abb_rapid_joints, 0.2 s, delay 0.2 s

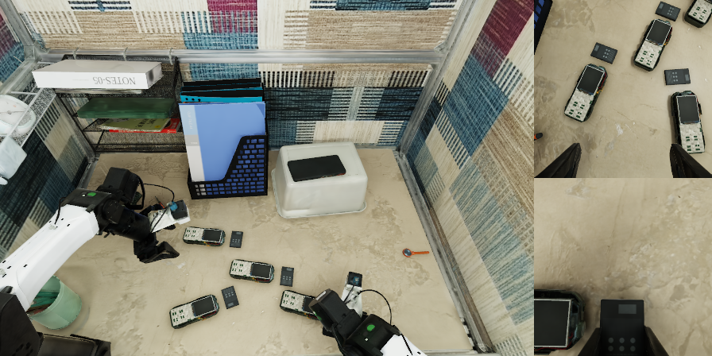R joints 45 45 17 -42 28 50, 165 -252 43, 54 -12 -83, -19 -98 2, 34. L joints -7 79 63 -56 30 59, 277 184 163, 18 -53 -83, -94 -34 1, 74. Camera -101 -67 879, 64 3 -77, 6 -100 1
T_ROB_R: MoveAbsJ [44.8,44.5,17.0,-42.3,28.2,50.1], vmax, fine, tool0;
T_ROB_R: g_MoveTo 34.1;
T_ROB_L: MoveAbsJ [-7.2,79.0,62.8,-56.2,30.4,58.7], vmax, fine, tool0;
T_ROB_L: g_MoveTo 73.9;

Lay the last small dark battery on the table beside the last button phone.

T_ROB_R: MoveAbsJ [46.0,46.4,13.2,-35.3,30.1,51.8], vmax, fine, tool0;
T_ROB_R: g_MoveTo 27.3;
T_ROB_L: g_MoveTo 75.1;
